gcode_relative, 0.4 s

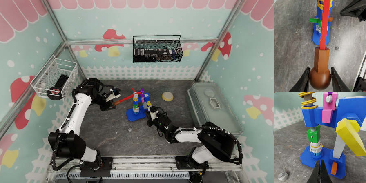R 293 -21 134, 76 61 -24, 62 -79 -4, 0. L 301 204 226, 21 -51 -83, -92 -40 1, 37. Camera -115 47 883, 63 -1 -78, -1 -100 0

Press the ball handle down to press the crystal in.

T1 G91 G1 X36.7 Y-38.8 Z-5.8 A1.7 B-2.8 C8.4 S0.0
T2 G91 G1 X-0.6 Y-0.2 Z-0.4 A-4.6 B-1.8 C0.0 S24.7
